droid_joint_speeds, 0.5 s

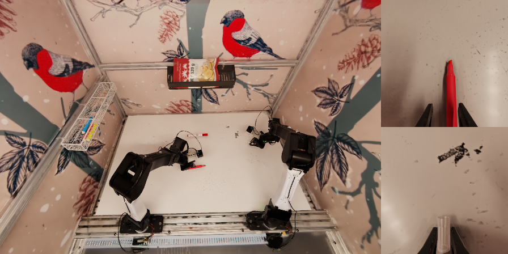R joints -15 125 87 -40 -28 -67, 449 -346 14, 28 41 -87, 82 -58 -1, 18. L joints -29 101 52 -13 28 46, 296 47 43, 14 -60 -79, -99 -15 -6, 30. Camera -116 63 881, 64 0 -77, -2 -100 -1

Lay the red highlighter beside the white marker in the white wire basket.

[0.00, -0.07, 0.01, -0.02, 0.02, 0.00, 0.96, -0.01, 0.12, 0.01, -0.01, 0.00, 0.00, 0.68]
